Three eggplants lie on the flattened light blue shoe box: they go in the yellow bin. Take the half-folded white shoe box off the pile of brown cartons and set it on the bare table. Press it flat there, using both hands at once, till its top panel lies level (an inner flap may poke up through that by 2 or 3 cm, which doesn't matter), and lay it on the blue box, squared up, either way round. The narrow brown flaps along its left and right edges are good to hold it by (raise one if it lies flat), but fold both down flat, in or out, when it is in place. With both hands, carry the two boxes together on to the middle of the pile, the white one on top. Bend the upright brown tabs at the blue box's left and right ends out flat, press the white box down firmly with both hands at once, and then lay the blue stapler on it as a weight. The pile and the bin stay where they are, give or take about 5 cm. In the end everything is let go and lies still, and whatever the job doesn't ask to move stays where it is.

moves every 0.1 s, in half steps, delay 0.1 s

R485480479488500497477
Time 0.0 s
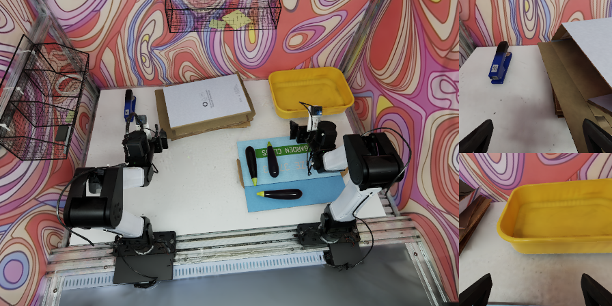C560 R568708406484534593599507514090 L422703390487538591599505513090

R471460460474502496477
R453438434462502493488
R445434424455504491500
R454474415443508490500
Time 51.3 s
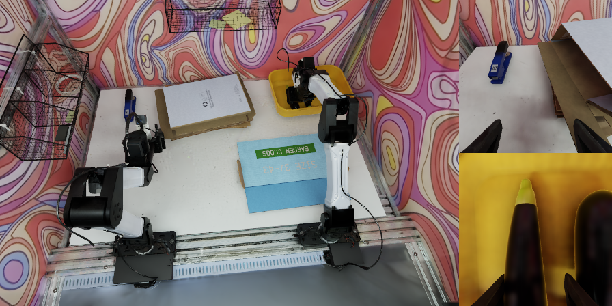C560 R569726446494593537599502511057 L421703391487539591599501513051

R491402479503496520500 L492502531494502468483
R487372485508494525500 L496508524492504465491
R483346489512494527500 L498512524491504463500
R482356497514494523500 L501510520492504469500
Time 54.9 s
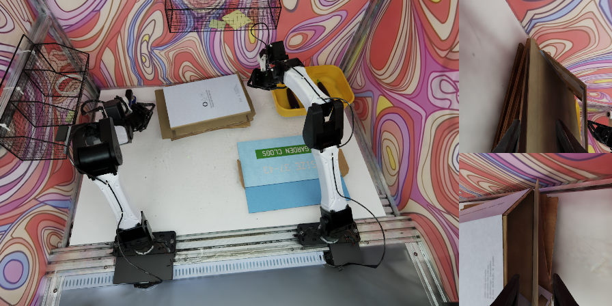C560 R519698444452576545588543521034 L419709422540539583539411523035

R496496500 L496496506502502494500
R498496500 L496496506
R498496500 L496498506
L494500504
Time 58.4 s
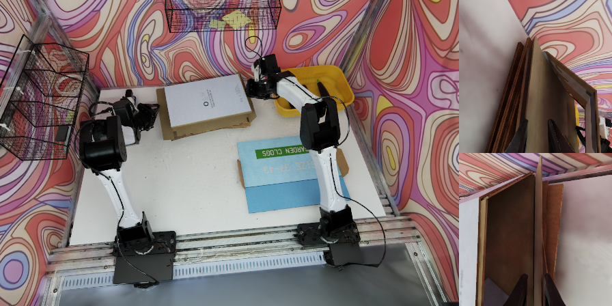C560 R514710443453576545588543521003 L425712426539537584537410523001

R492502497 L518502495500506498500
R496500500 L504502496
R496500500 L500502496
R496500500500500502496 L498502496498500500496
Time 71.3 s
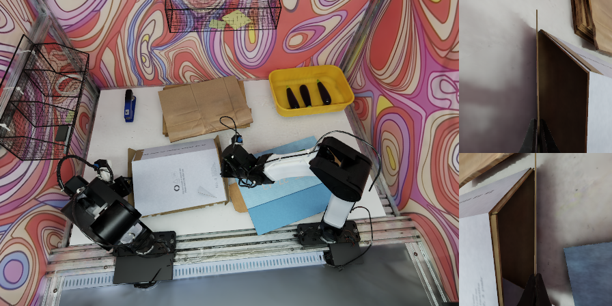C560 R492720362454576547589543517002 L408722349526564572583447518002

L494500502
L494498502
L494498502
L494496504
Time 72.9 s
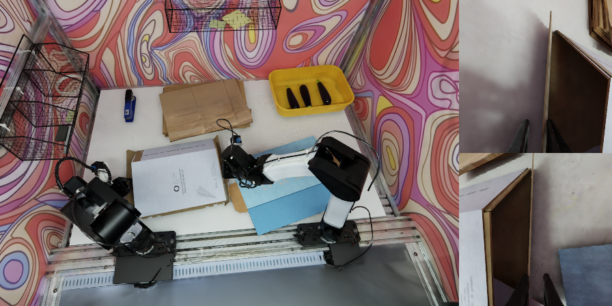C560 R493722362458577548591536522016 L404724348519569570582449528017

R515478493490508493500 L514458507499518544500
R519470491490508493500 L520462501495520542500
R523464488489508489500 L524468496487518539500
R527460484487508487500 L525470494483518539500
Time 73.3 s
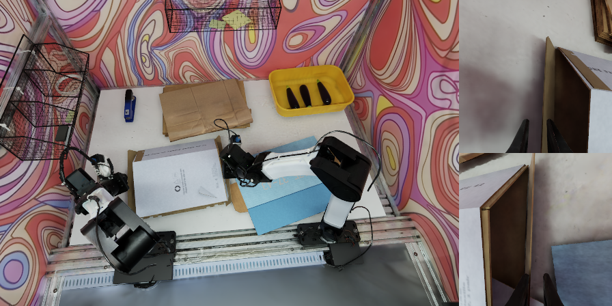C560 R496721361465582546594527522016 L401716349499572569593475527017

R511442491489508491500 L527460494479518539500
R498426494490508495500 L527452492475516538500
R466400498488506501500 L539440493466514532500
R438380498488502503500 L549434489458514527500
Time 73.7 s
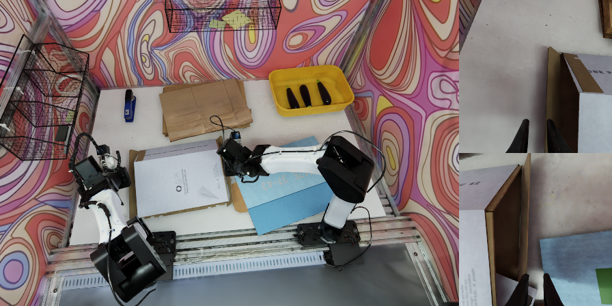C560 R498714361476586544596516522016 L402706350484576563597500525017

R426404475482502499483 L573454489455514511483
R434454447475504488483 L589484482452514495483
R451500422468506476495 L602510475451514482495
R449520428471510484500 L595526483461512479500
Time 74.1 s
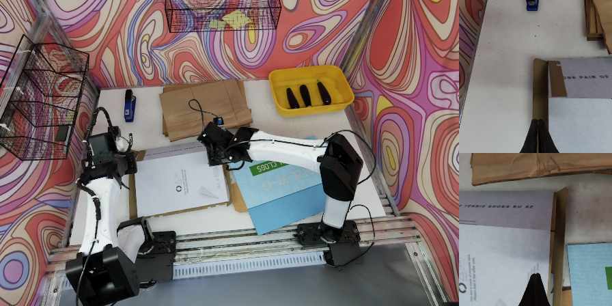C560 R484700358478589539595511528000 L412696354482584552598509519000

R438514445478516498500 L588526496475512480500
R429510459485518511500 L584522510487512479500
R444502474489520515500 L566514509491512483500
R457522479491518515500 L552536498493512485500
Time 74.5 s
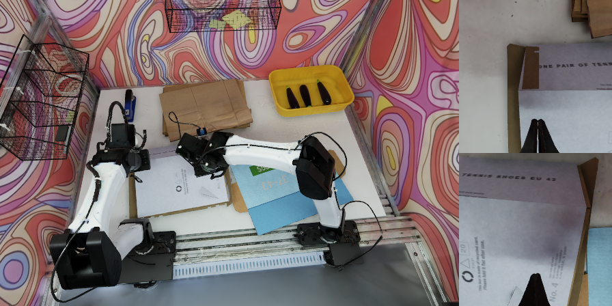C560 R476704351484593534596506529000 L421700355488590543598504519000

R471540482491520515500 L545558485495514490500
R473540486491518515500 L541560481493516491500
R477556478491518515500 L540570471491518491500
R480562475491516517500 L536566474495518492500
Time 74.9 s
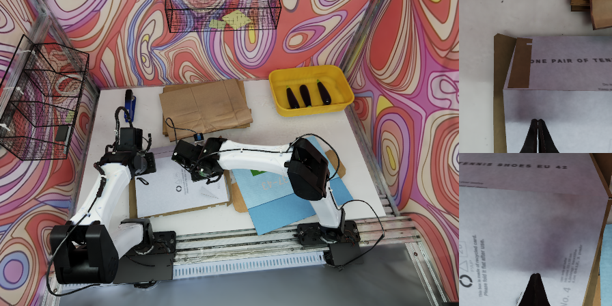C560 R475710350486593534596504528000 L423707354489590542598502521000

R490568467491516513500 L535580460493518491500
R499572462489516511500 L534584448488520493500
R494548472489518511500 L535556460493520491500
R489538481491518511500 L533554462486520493500
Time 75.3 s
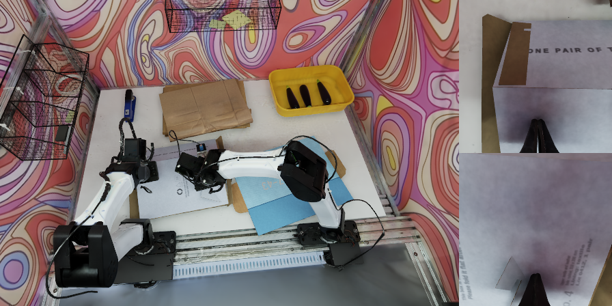C560 R478719346488594533596502528000 L423716351489589543598502521000

R487536485489518511500 L533552462482520493500
R489544485487518509500 L533560460478520492500
R489552485487516509500 L533562458476520492500
R491560483486516505500 L531568452472520492500
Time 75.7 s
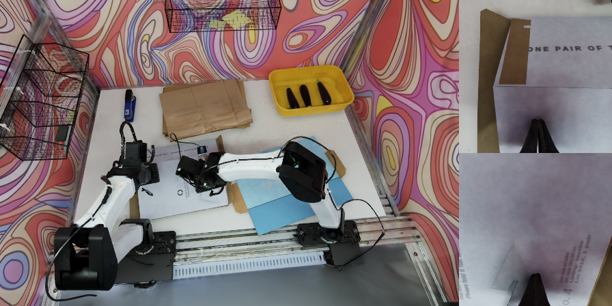C560 R478720346488593534596502527000 L423717351488589545598502521000

R493566481484516505500 L532572444469520492500
R495562482484516505500 L532564444471520490500
R495556480484516505500 L532556442471520490500
R495552480484516505500 L532548442473520490500
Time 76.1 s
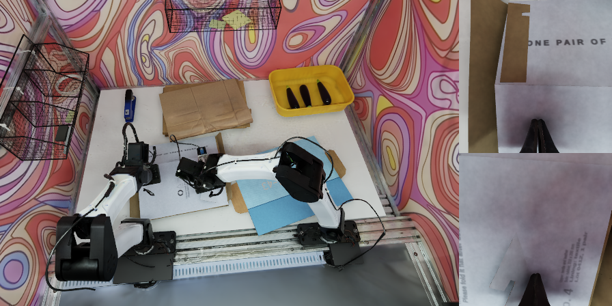C560 R478723346489593535596501527000 L423721352488590543598503521000

R496550478481516507500 L534546438473522490500
R496548478481516507500 L534546438471522490500
R496548478481516507500 L534546438471522490500
R502556474480516503500 L535552428467522490500
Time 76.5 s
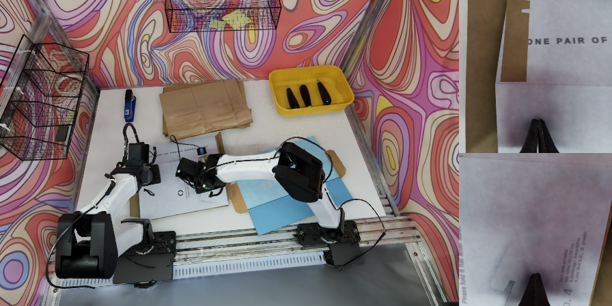C560 R478723346490593535596501527000 L423722352488590543598503521000

R506562472480516501500 L532552422465518491500
R510566471478516498500 L528552420463516491500
R512562471478516498500 L525546424463514489500
R514564469478516498500 L523542425465512489500
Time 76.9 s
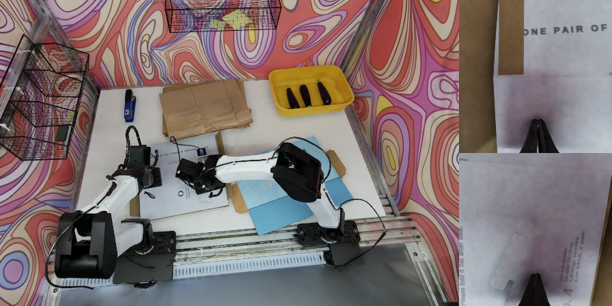C560 R478724346490593534596500527000 L424724350489591540598503519000

R518566469478516496500 L523540425465512489500
R520568467478516496500 L524542421465512491500
R522570468476516494500 L522544419463512491500
R523570466476516494500 L520540421465510491500
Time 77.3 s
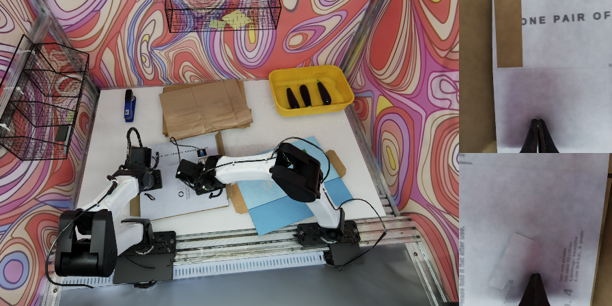C560 R478725346490593534596500527000 L425726348490592537598503518000

R523568466476516494500 L519536427465510491500
R522568468476516494500 L519536427467510492500
R522568468478516494500 L519536427467510492500
R524568468478516494500 L521534429467510492500
R524568468478516492500 L519534427467510492500
R522568468476516494500 L519534429467510492500
R522568468476516494500 L519532429469510492500
R522568468476516494500 L519534429467510492500
R524568468476516492500 L519534429467510492500
R524568468478516492500 L519534429467510492500
R524568468478516494500 L521532429469510492500
R524568468476516494500 L521532429469510492500
R522568468476516494500 L519534429467510492500
R522568468476516494500 L519536427467510492500
R530570468476516492500 L517538425467510492500
R536574468476516492500 L516542423467510490500
R540576469477516490500 L516546419465510489500
R544580467475516488500 L516550415463512489500
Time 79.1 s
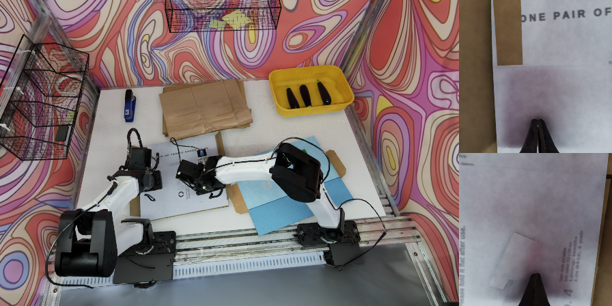C560 R478725346490593535596500527000 L425726348490592538598503517000

R547580463473516488500 L514550415463510491500
R553584464473516486500 L512552411463510491500
R557586464473516484500 L511556409461510491500
R561588462471516482500 L511558407461510491500
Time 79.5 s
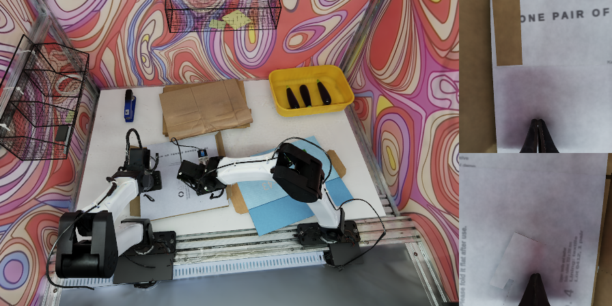C560 R478725346488593535596502527000 L425726348492592538599501517000

R561586462471516482500 L511556409458510493500
R561586462471516480500 L512552411460510495500
R561586462471516480500 L512552411460510495500
R561586462471516480500 L512552411460508495500
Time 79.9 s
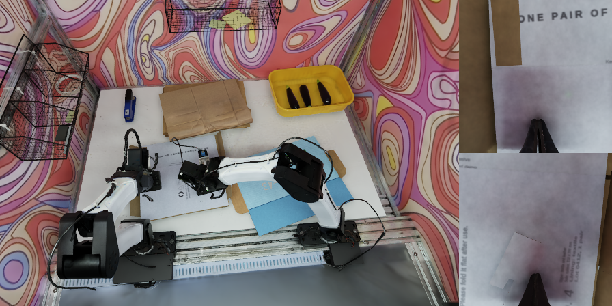C560 R478725346487593536596503527000 L425727348493592538599500516000

R561586462469516480500 L512552411460508495500
R561586462469516480500 L512552411460508495500
R561586462469516480500 L512552411460508495500
R561586462469516480500 L510552411460508495500
R561586462469516480500 L512552411460508495500
R561586462469516480500 L512552411460508495500
R556562470477514480500 L510536420464506495500
R552538480483512481500 L505518430468506498500
R537512485489508485500 L504500446476504498500
R523484490493506491500 L503480464484502499500
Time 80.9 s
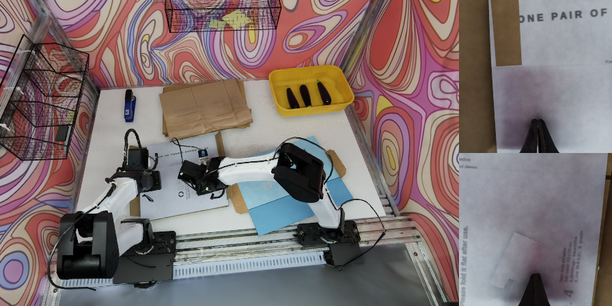C560 R478725346488593535596502528000 L425726347493592538599501516000

R510464495494504498500 L503468480490502499500
R488444501497504508500 L501454508502500500500
R474446502499508516500 L503456520508502499500
R472452504499510520500 L504462524510502499500
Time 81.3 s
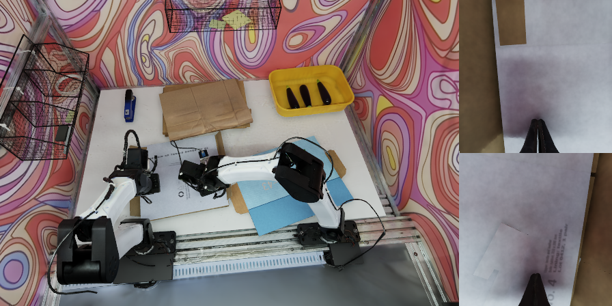C560 R481723346494593535594494532000 L424724343492595532599502517000

R478464500499512520500 L505472518508502499500
R482470499497514520500 L505476516508502499500
R492448505499516518536 L504456504504502496536
R503428512501518518536 L503434490500502494536
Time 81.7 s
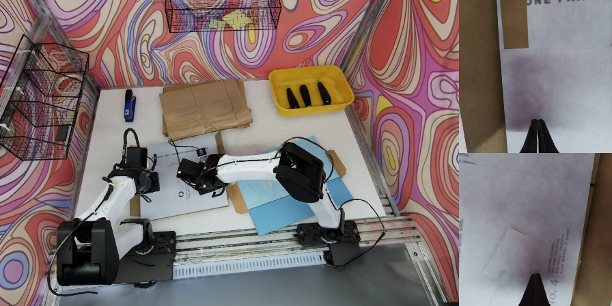C560 R480722346494593536594494533006 L424723343492595531599503517006

R496396526506518528523 L497398512517504493523
R485374543511520539500 L492378531529506492500
R500392560511520539500 L476402534527506494500
R519420570510520533500 L462430529520508497500
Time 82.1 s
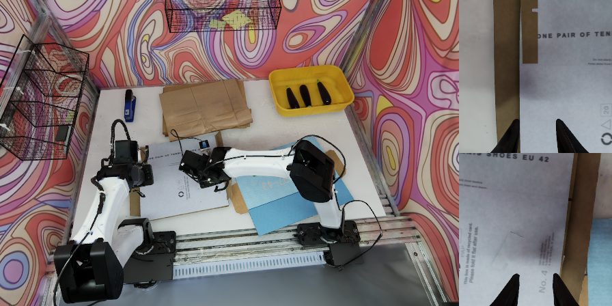C560 R482709351487591540596501529035 L420706347491590543598500521035

R532452564506518525500 L463462517512510501500
R538480557505516518500 L465480514510512503500
R533492548503512516500 L471486518512514503500
R525494542503510516500 L470488522512512503500
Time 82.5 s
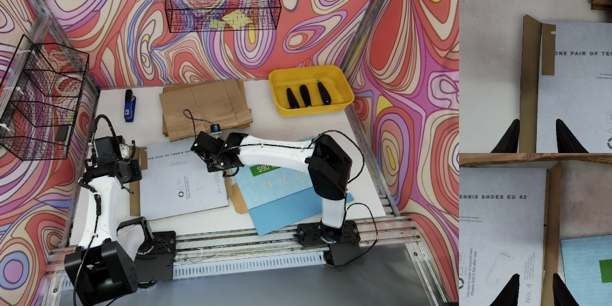C560 R490705360487589544597503524035 L411704347488589544597501525035

R516488535505508518500 L478488525512512503500
R500494522503508520500 L492498524512514501500
R491500509501506518500 L501504520510514501500
R488504505501508518500 L507510519510512499500
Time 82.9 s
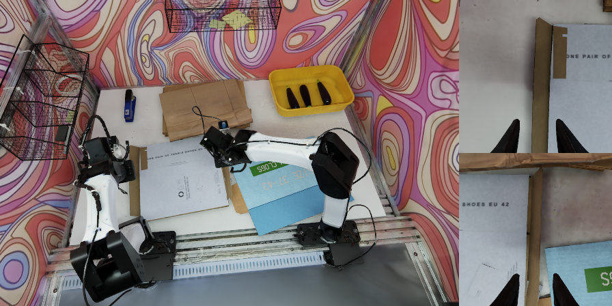C560 R494707364487588546597502523035 L407705348487588546597502523035

R488504505499508518500 L509514515506510498500
R490508505499508518500 L507512515508508497500
R490506505499508516500 L507510515508508497500
R490508505499508516500 L507510513508508497500
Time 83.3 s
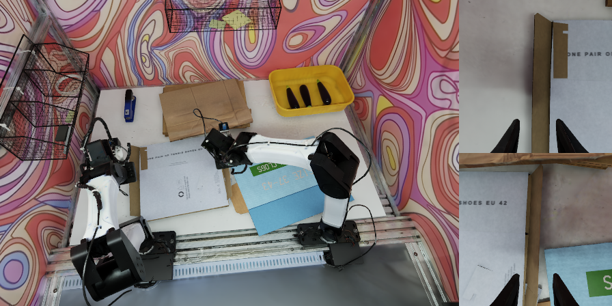C560 R495709364487588546597502524035 L408708347488588545597502523035

R488506505497508516500 L507508515508508499500
R488502505497510516500 L507504515508508499500
R488500505497510516500 L507498515508508499500
R488500503497510516500 L507494517508508499500
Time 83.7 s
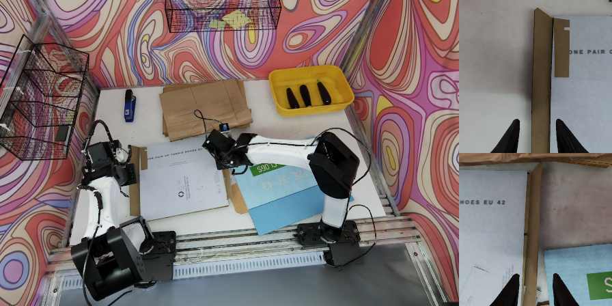C560 R495710365487588546597502524035 L408710347488588545597502523035

R488500503497510516500 L507494515508508499500
R488500501497510516500 L507494515506508498500
R490500501497510514500 L507494515506508498500
R490500501497508514500 L507496513506508498500
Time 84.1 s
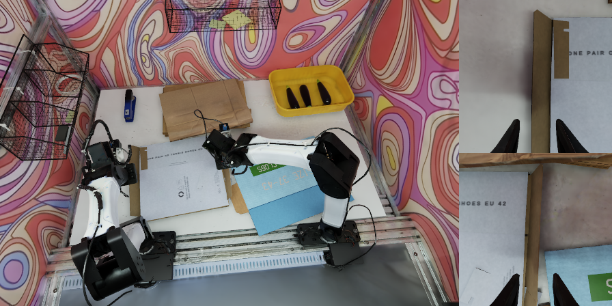C560 R494710365486587547597504523035 L408710348488588546598502522035

R490498499497506512500 L505496510504506498500
R494498500497504508500 L504496506
R496496498
R498496498
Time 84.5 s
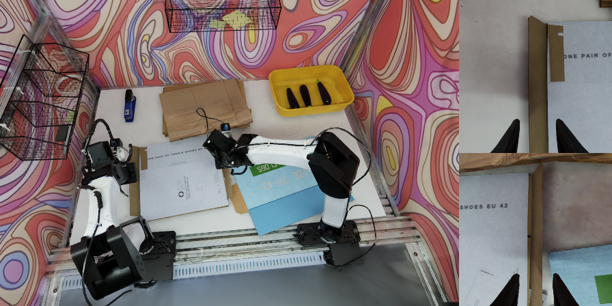C560 R493711365483587546598508520035 L408709349490587548598500519035

R500496500
R500494500
R500494500
R500494500
R500496500
R500496500
hold
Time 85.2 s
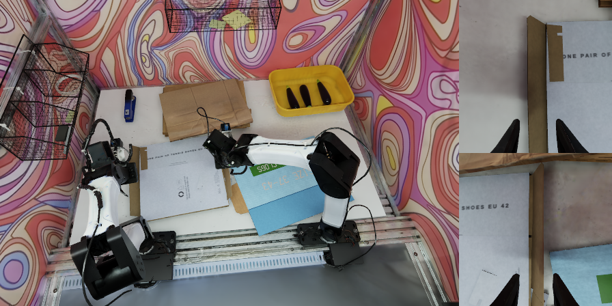C560 R493710365483587546598509520035 L409709349491587548598500519035

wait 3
R494502506502500502500 L490504505506498502500
R487506513504500506500 L483510513512500505500
R487520513504500506500 L483526513512500505500
R489536511504500506500 L491546509510502505500
R496556506 L498556506506502502500
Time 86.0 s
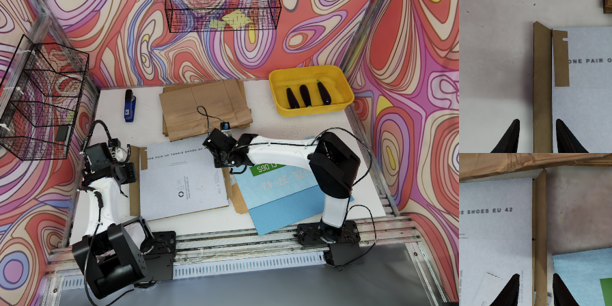C560 R492710366480586547597512520035 L406712350488585551598501520035

R498566504 L497556508506502502500
R500568502496500496500 L500552500502502500500
R504568500496500494500 L504548494498502498500
R508564497495500492500 L507544488496500498500
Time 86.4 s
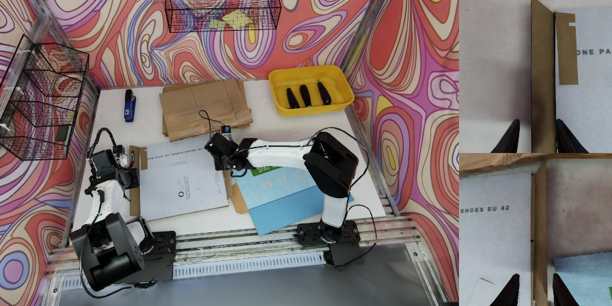C560 R492716366480586548597512520035 L407721349489586549598501519035

R510556497495500492500 L507534490
R506544498496498494500 L505522492
R504538498496500494500 L502512496
R506536498496500494500 L502510498
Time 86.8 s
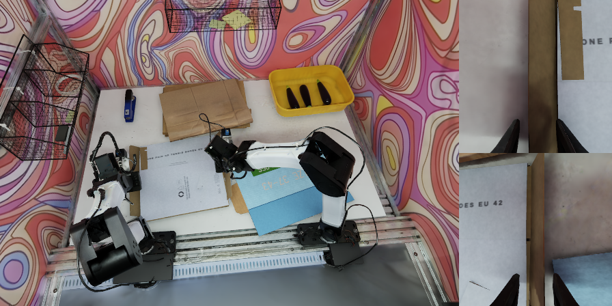C560 R493719366481586547597511519035 L407724348490587548598501519035

R504534498496500494500 L504510496
R500534498496500494500 L514508495
R496534498496500494500 L521504493496500498500
R494528496496500494500 L520498495
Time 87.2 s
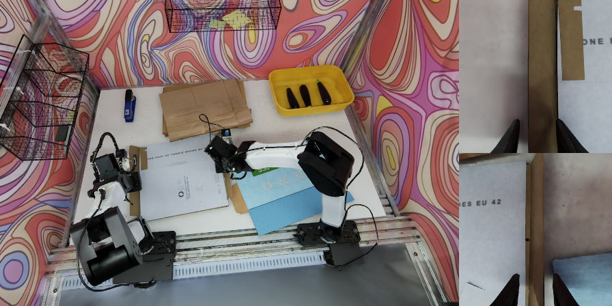C560 R493721366482587546598510519035 L408725349491587549598500518035

R488516497 L516494497
R486510499 L512494497
R484508501 L514494499
R486510499 L518492499498498498500
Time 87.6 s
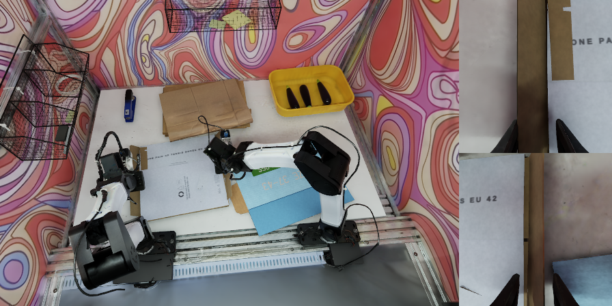C560 R492722366482587546598509519035 L410724349489587548598502519035

R488510497 L518492499
R490512495 L514492499
R492510493 L510496497
R492512493498500498470 L508496497498500498470
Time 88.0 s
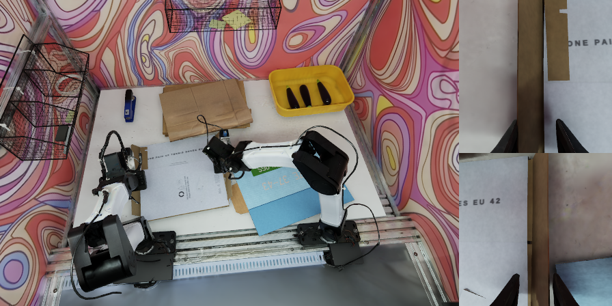C560 R492722366483587546598509519035 L412724349489587549598502519035

R492510495500500498470 L508496497498500498470
R488510495498500500486 L512496497498500496485
R488512493 L504500494
R494514496 L496500494
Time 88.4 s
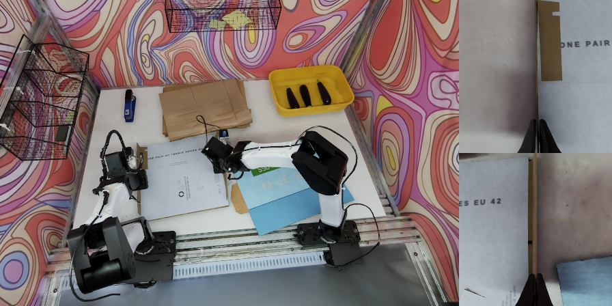C560 R491721366483587547598509519003 L413723350491586549598500519002

R498512496 L496500494
R500512496 L496502496
R504508496498498498496 L498500496498500502496
R504504496 L498500498
